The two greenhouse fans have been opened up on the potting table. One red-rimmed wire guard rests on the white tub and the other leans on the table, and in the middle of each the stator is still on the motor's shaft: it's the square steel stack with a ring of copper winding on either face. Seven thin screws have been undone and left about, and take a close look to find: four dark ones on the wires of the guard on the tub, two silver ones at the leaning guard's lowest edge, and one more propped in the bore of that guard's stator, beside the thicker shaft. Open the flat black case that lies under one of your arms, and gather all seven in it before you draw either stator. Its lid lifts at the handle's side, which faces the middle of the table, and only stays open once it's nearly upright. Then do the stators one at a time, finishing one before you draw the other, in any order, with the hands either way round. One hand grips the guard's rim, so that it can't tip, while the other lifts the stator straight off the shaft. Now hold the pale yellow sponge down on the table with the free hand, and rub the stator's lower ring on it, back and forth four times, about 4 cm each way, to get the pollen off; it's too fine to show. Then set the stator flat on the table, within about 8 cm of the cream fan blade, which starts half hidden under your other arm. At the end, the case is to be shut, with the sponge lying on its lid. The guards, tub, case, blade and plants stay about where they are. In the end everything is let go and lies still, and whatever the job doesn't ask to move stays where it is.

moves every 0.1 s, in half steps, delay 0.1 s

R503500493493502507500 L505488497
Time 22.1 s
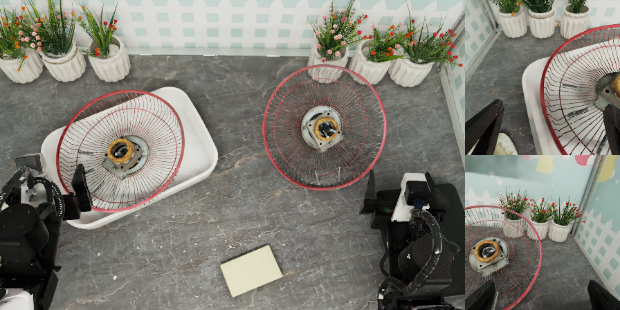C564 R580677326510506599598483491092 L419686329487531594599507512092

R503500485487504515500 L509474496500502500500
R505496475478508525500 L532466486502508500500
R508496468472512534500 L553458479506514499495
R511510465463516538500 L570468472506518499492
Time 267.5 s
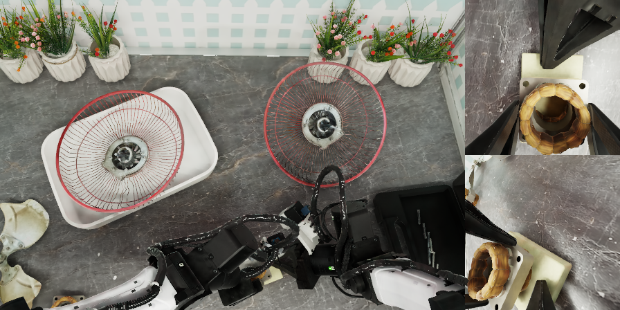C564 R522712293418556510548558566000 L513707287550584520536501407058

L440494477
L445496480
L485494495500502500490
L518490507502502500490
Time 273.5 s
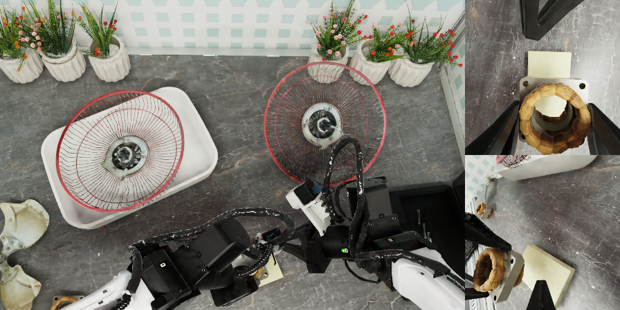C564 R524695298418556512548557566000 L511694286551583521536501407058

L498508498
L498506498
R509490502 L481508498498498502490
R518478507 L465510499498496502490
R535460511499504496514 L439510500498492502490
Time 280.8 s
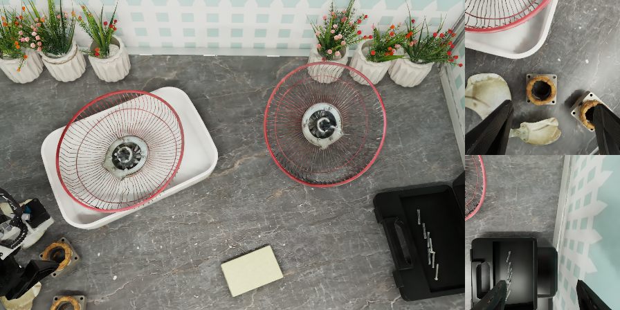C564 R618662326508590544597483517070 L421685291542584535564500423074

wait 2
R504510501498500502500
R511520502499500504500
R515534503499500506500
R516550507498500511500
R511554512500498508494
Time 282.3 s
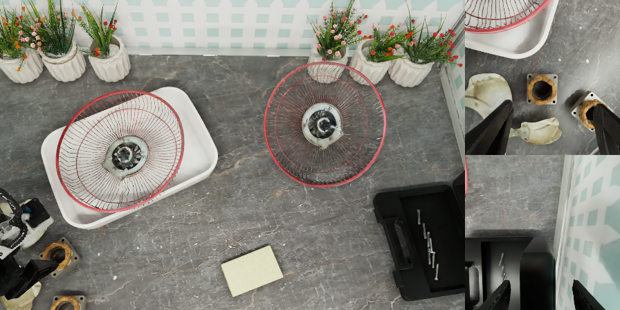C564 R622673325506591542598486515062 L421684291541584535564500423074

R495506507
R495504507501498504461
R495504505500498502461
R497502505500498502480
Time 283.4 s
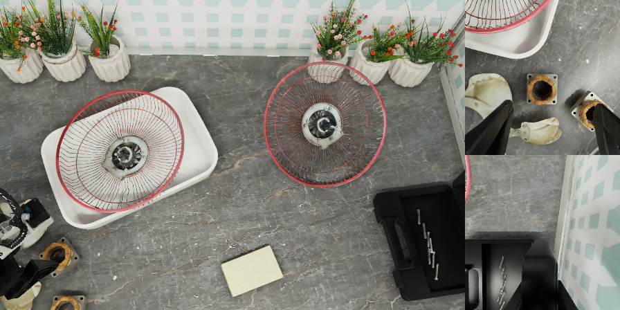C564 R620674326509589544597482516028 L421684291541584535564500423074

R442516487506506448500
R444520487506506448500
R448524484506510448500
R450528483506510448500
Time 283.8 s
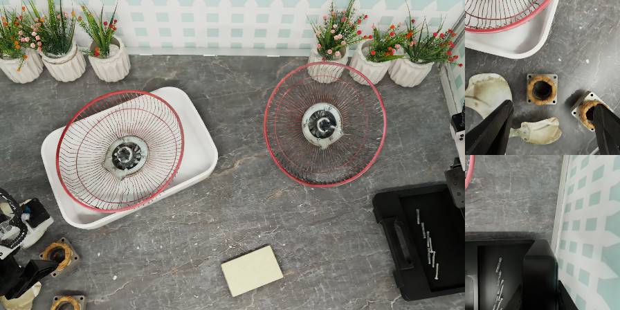C564 R609676325532582548588456517028 L421684291541584535564500423074

R454530485506510450514
R460532483507510454507
R475522487510512459520
R497498496517516460514
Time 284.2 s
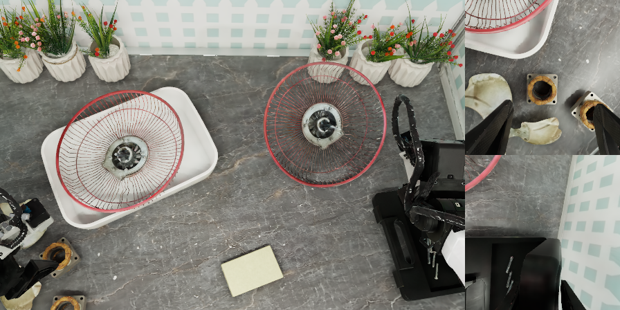C564 R597685322547574548576438521040 L421684291541584535564500423074

R502498502519518470523
R498508500518516478515
R493524497515514485508
R491530498514512489500
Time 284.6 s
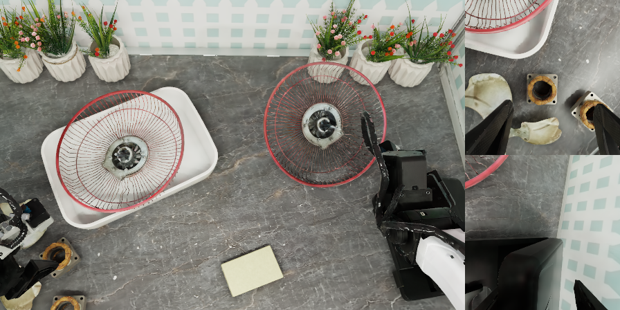C564 R594690322556567549568429519065 L421684291541584535564500423074

R494524499515512491500
R498516500515512493500
R500508502515512493500
R505502503513512493500
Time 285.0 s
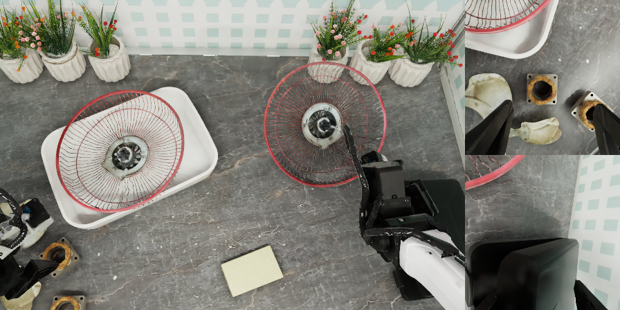C564 R591697321557566549568429518065 L421684291541584535564500423074

R505500503513510493500
R506494501513510493500
R508494498511508492500
R508494498511508492500
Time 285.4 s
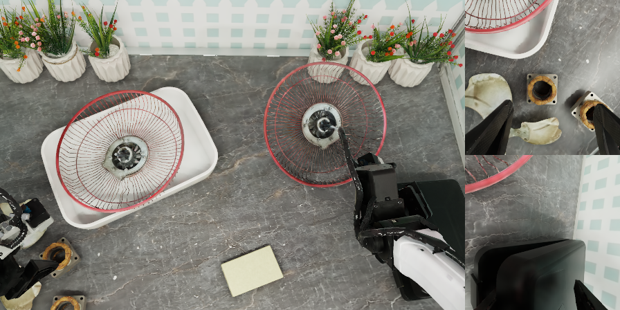C564 R590700321557566549568429516065 L421684291541584535564500423074

R508498498511508492500
R506498499509508492500
R508492498509508492500
R510486498509508492500
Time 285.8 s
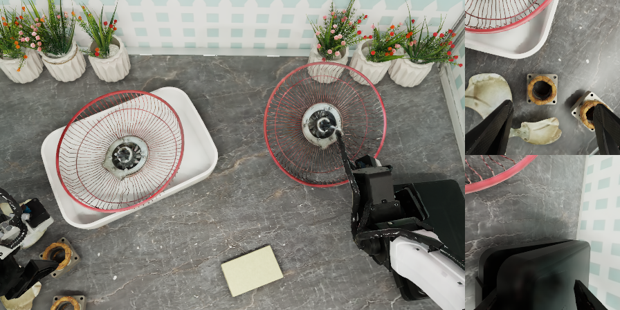C564 R590703321557566549568429516065 L421684291541584535564501423074

R510484498509508492500
R510484498509508492500
R510484498509508492500
R510484498509508492500
R510486498509508492500
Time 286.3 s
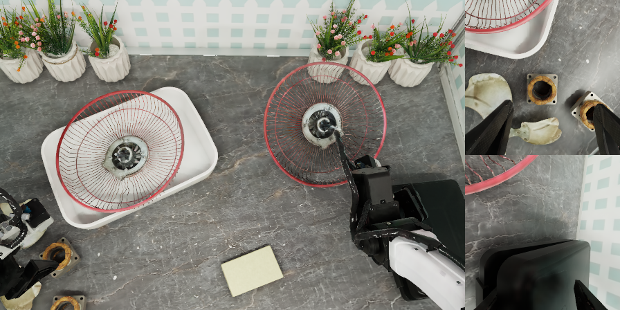C564 R590702321558565550568428515065 L421684291541584535564501423074

R510488498507506495500
R508490498503504495500
R506492499
R504494499
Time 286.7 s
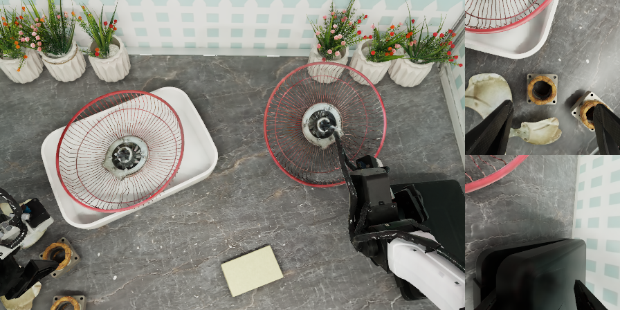C564 R590702321560562550566426512065 L421684291541584535564501423074

R502494500
R502496500
hold
hold
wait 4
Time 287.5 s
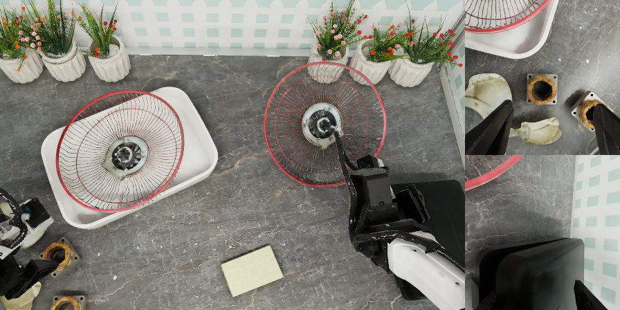C564 R591701321561561550566425511065 L421684291541584535564501423074

hold
hold
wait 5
R488500500
R478500500
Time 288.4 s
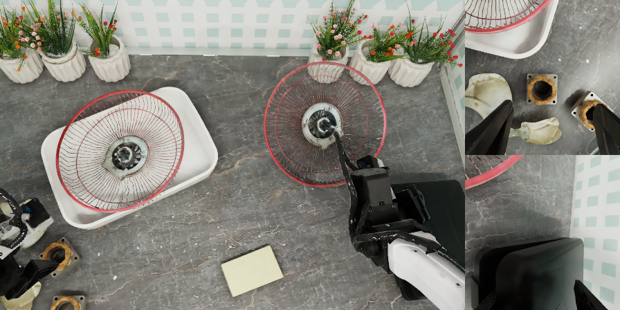C564 R591701321561562550565425512065 L421684291541584535564501423074

R469500498
R463500497
R464502493
R467506490
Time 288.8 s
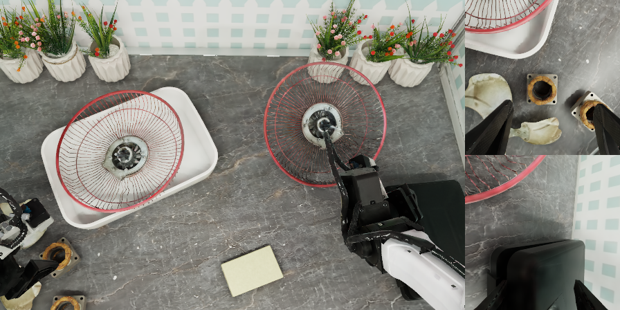C564 R586700321560562551566426513065 L421684291541584535564500423074

R467506490500506500500
R469506488500506500500
R461496487498506498500
R454488483496506499500
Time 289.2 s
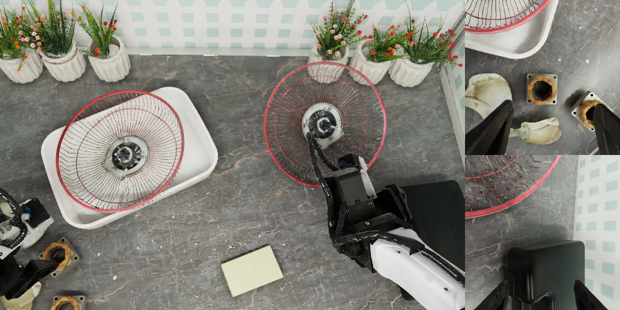C564 R580698321559561552566426511065 L421684291541584535564500423074

R445480478489500498500
R443478470484494499500
R449492461471484498500
R453500456463476499500
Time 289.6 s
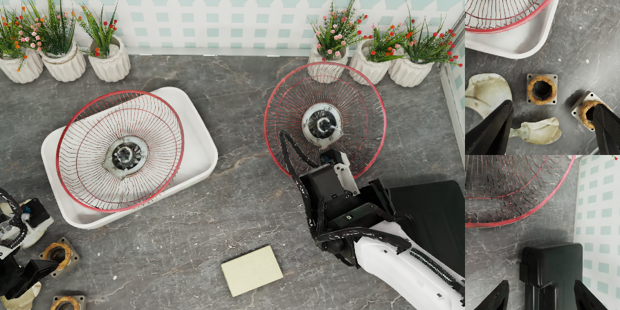C564 R570692320557563554567427515065 L421684291541584535564500423074

R455504456458470502505
R451504457456466505505
R447504459454462507505
R445508458454458507500
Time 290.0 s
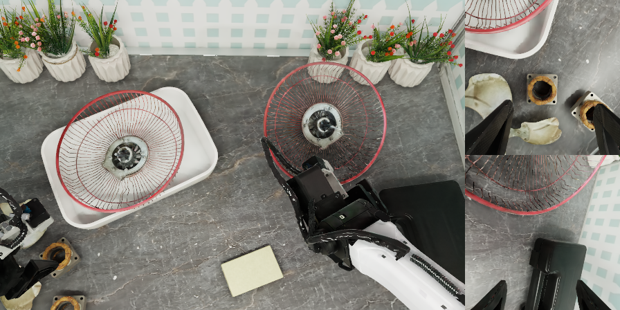C564 R563690316549571550564432535070 L421684291541584535564500423074

R445508458454456507500
R444508456454454507500
R442506456456454507505
R442506456457452509505
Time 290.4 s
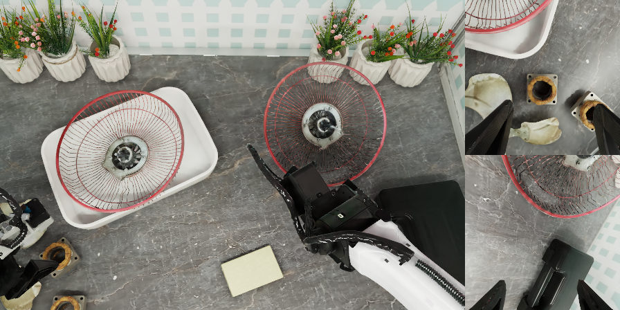C564 R555689312537582545557442559072 L421684291541584535564500423074

R440506455459452508505
R442506454459450510500
R440504455460450512500
R440504455460450512500
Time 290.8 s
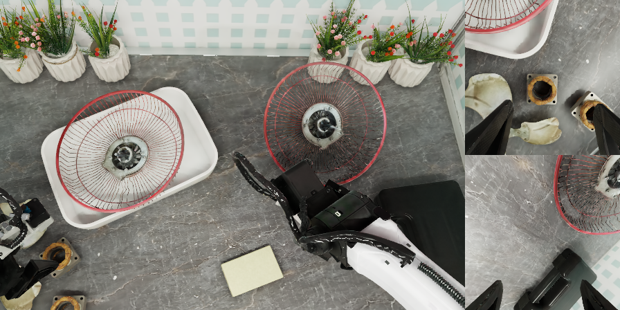C564 R547688308524590537544455578077 L421684291541584535564500423074

R440504453462448514500
R437508451462448514500
R439512449462446512506
R437510451464446513506
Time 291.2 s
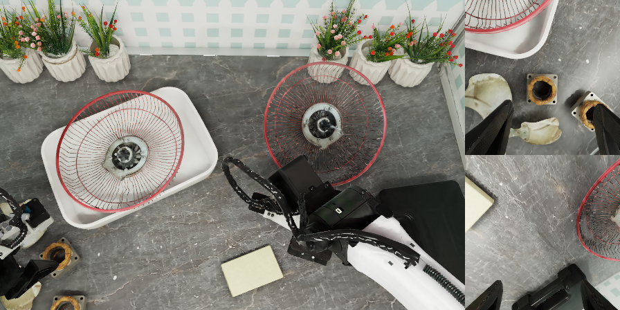C564 R539686304510595530527469591079 L421684291541584535564500423074

R437512451464446513506
R439516449462446514500
R437516449464446515500
R437514449465446517500
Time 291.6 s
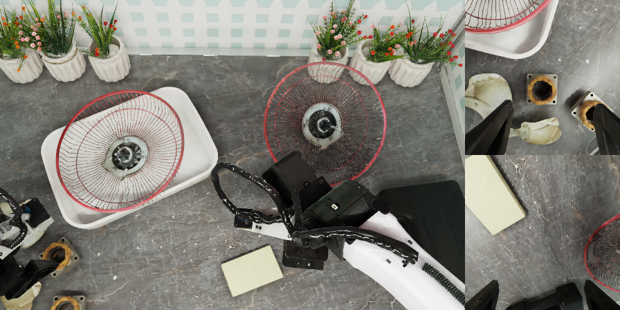C564 R531684300498598520506480598085 L421684291541584535564500423074

R437512447465446519500
R437510447467446521500
R436518445467446521506
R436524445467446521506
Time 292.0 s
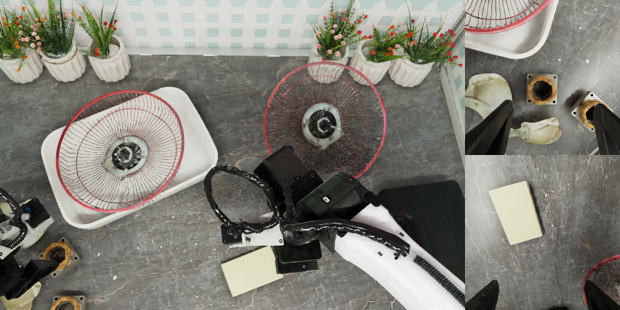C564 R523683296485599508483489598086 L421684291541584535564500423074

R450542453471456516500
R464552462476468513500
R475554468482478510500
R482556471483484505500
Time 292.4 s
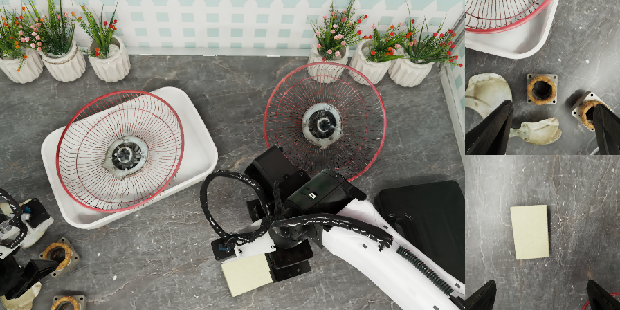C564 R517686293478598498466494594090 L421684291541584535564500423074

R485548474482490503500
R486544478484492503500
R487544478484494503500
R491546477484494501500
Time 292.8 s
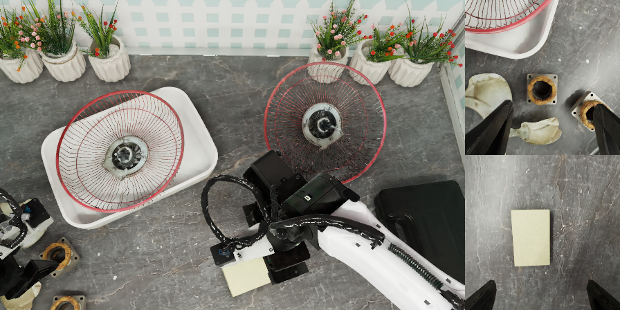C564 R516689293476597496462495593090 L421684291541584535564500423074

R493548477484496501500
R493548477486496501500
R495544476486496501500
R493536477486496501500
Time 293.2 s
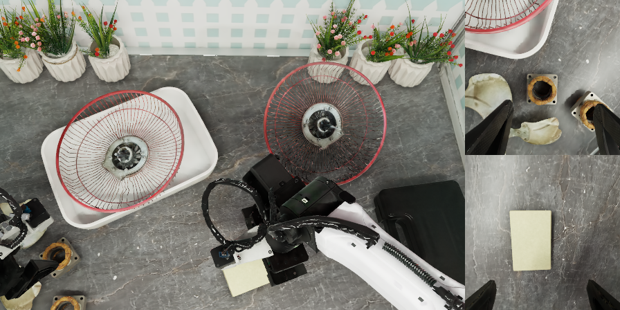C564 R516692292476597496462495592090 L421684291541584535564500423074

R494530479486496501500
R493528477484496499500
R495528474484496499500
R495528474484496499500
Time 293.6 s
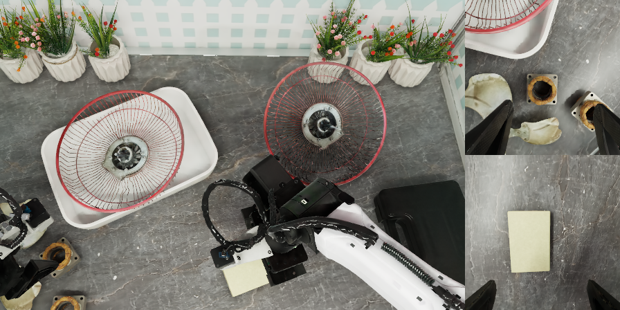C564 R515693293476597496462494592090 L421684291541584535564500423074

R497522476485498499500
R498514482490498500500
R500506488
R503502493
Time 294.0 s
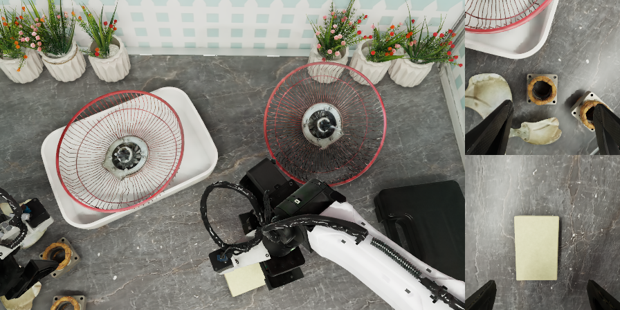C564 R515696290476596490461500592090 L421684291541584535564500423074

R503502495
R504502497
R502500500
hold
hold
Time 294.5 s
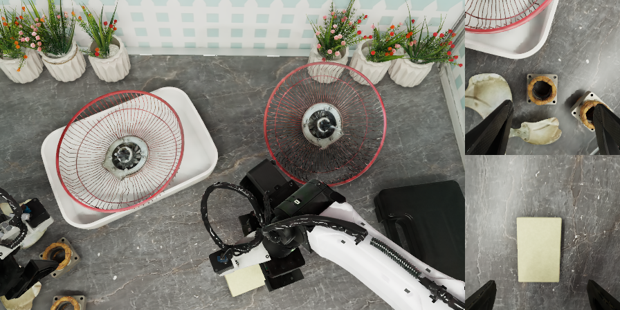C564 R515696290475596489460501592090 L421684291541584535564500423074

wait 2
R496514499
R493528495
R489552488
R486568489
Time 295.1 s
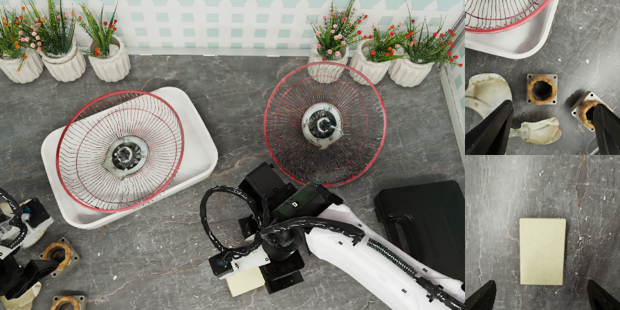C564 R515699288477596487459502591090 L421684291541584535564500423074

R483566497
R483560507507504505500
R485546515509506506500
R485540517507504505500
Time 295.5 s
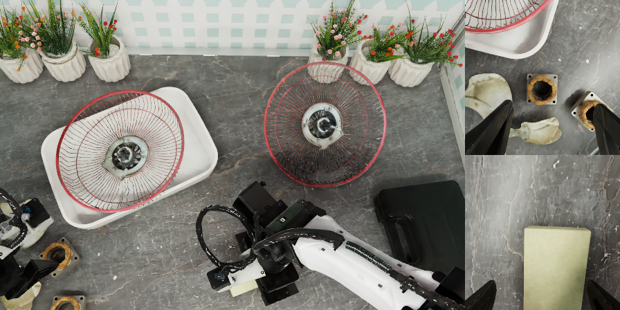C564 R514710285478597485458504591090 L421684291541584535564500423074

R487524517507504505500
R491514514507504503500
R494504509505504503500
R496500509504504501500
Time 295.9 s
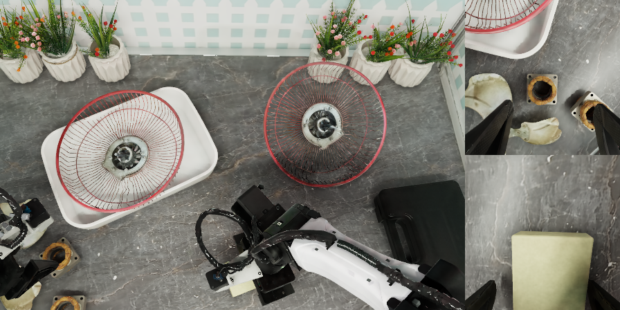C564 R513714286477596487459502591090 L421684291541584535564500423074

R497500507504504501495
R497500507504504501495
R499500506502504502495
R501498504502502500495
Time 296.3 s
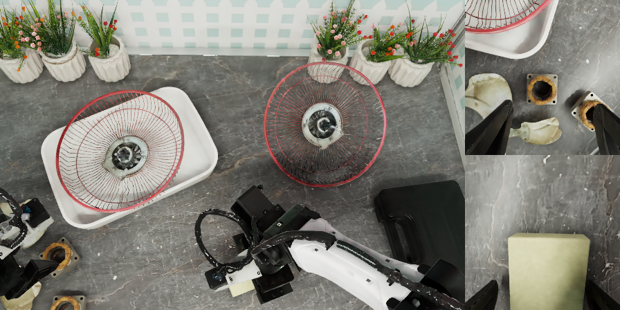C564 R513714286476596488460501591086 L421684291541584535564501423074

R501498504502502500495
R501498504502500500495
R500498502502500500495
R500498502500500500495
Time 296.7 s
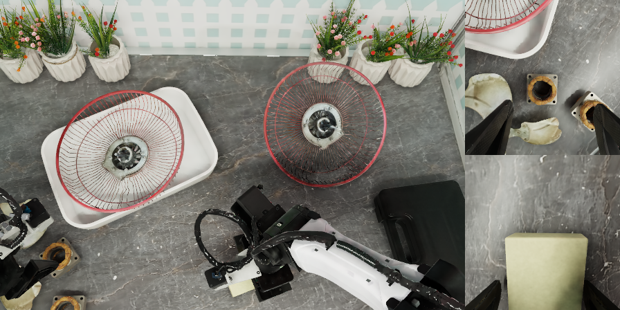C564 R513714287476596489460501592080 L421684291541584535564500423074

R500498500500500500495
R500498500500500500495
R500498500500500500495
R500498500500500500495
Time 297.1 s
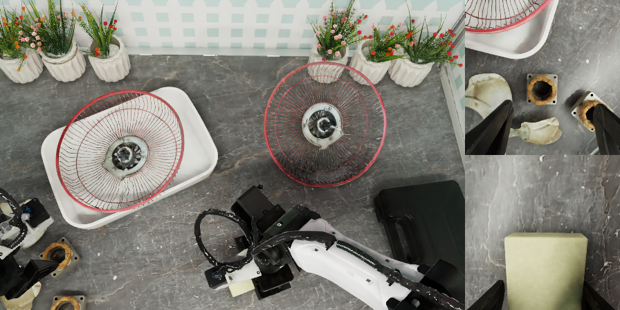C564 R513714287476597489460501592073 L421684291541584535564500423074

R500498500500500500495
R500498500500500500495
R500498500500500500495
R500498500500500500495
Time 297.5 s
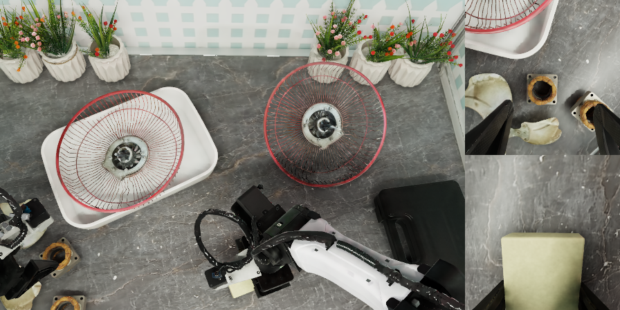C564 R513714287476597489460501592066 L421684291541584535564500423074

R500498500500500500495
R500498500500500500495
R500498500500500500495
hold
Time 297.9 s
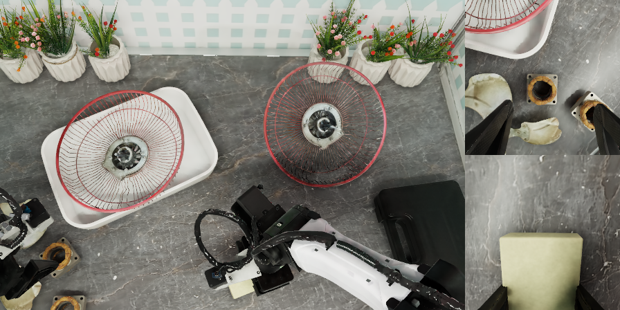C564 R513714287476597489460501592059 L421684291541584535564500423074

hold
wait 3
R498480502
R498464502
R498438502
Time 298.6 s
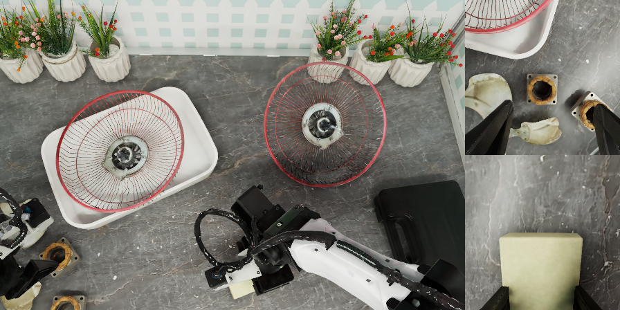C564 R513714286477597488460501592058 L421684291541584535564500423074

R498420502
R502424500
R507436495
R510466490
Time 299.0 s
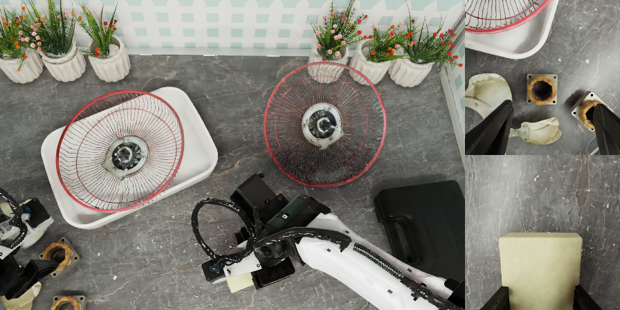C564 R511702288475596491460498592058 L421684291541584535564500423074

R510484490
R507494493
R504496497
R500496502
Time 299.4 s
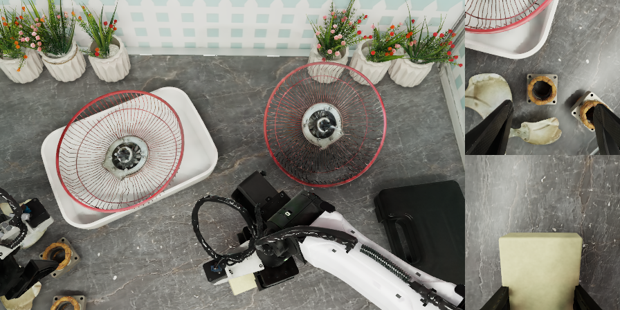C564 R513700287477597489461501592058 L421684291541584535564500423074

R498496502
R499494504
R499496504
R498496502
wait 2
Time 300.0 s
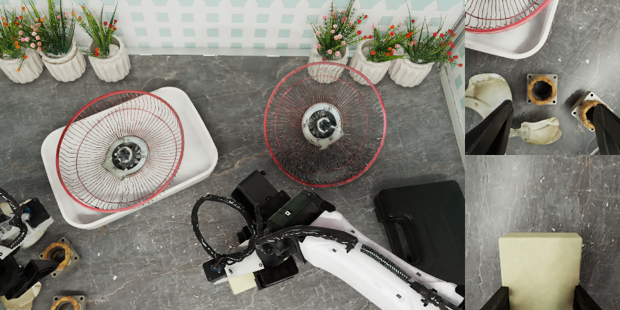C564 R513699287476597489461501592058 L421684291541584535564500423074

R509486502
R517472505
R536460507500506500500
R553454510500512500500
R569466511498524498500
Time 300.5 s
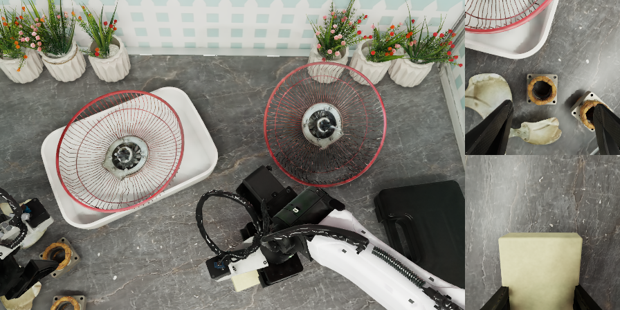C564 R515694288475596491462499592058 L421684291541584535564500423074

R577478509497530496500
R581496506495538497500
R586510503493544495500
R586518503491548494500
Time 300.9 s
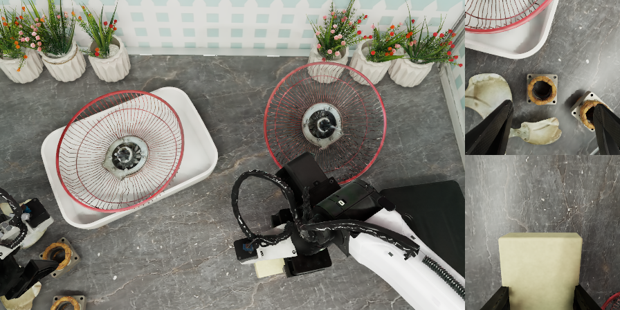C564 R526688291473596497477497597058 L421684291541584535564500423074

R583516508491550496500
R581516508493550495500
R581516508493550497500
R581516506493550497500
